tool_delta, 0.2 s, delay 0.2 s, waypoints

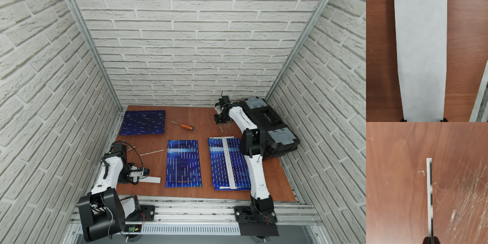R 260 814 678, -8 94 32, 98 1 21, 2. L -283 817 277, 1 100 -1, 3 -1 -100, 29. Camera 878, 0 77 64, 100 0 0

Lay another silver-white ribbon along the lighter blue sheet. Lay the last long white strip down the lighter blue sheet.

R511500476500505501498 L500498494500499499496
